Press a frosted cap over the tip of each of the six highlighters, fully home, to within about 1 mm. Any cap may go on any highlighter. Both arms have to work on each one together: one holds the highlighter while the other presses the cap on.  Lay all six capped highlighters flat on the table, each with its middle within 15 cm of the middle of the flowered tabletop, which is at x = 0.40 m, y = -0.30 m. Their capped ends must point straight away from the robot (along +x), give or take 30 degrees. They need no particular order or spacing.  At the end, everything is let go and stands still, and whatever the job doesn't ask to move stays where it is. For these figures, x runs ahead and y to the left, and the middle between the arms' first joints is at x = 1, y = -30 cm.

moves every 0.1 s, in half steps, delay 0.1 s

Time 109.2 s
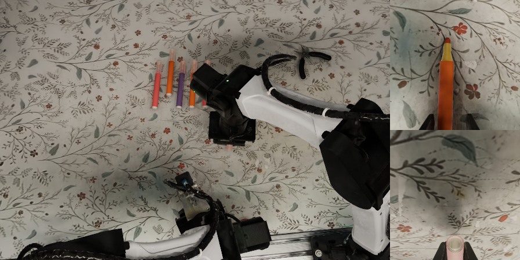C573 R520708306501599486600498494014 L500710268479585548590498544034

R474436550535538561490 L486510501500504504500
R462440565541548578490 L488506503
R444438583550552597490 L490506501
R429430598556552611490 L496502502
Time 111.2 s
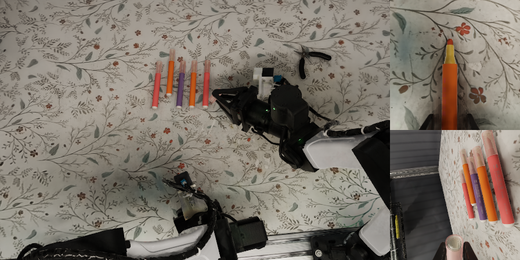C573 R511690330420531551523595479014 L499712269478585548591499542034

R497480506508500505490
R498486504
R500490504
R500494502
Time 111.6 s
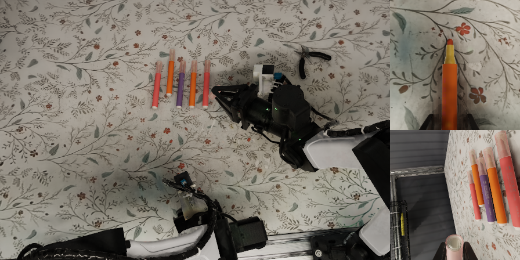C573 R511688331419527552521596482014 L499712269478585548591499542034

R500496502
hold
hold
hold
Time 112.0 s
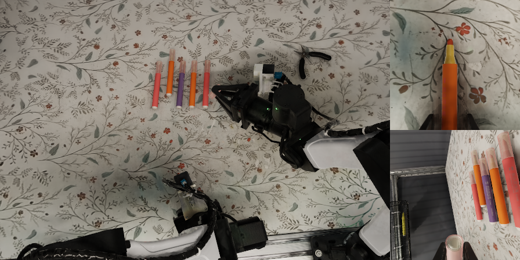C573 R511687331419526552520596483014 L499712269478585548591499542034

hold
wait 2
L498498500500500500476
L498500500500500500476
L498500500500500500487
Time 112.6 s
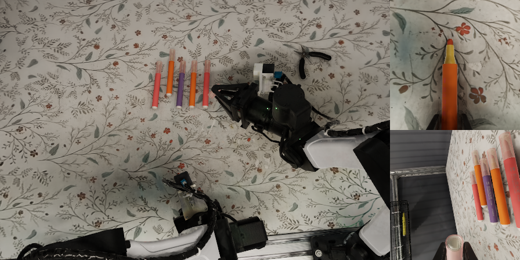C573 R511687331419526552520596483014 L499712269478585548591500542019

L500498500500500500495
L500498500500500500495
hold
L500500500500500500505
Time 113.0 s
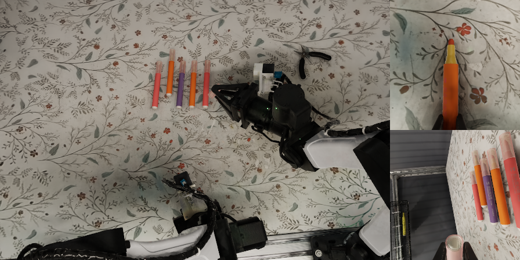C573 R511687331419526552520597483014 L499712269478585548591500542014

hold
L500472500500500500490
L500444500
L499432506494504499490
L505430512488506499490
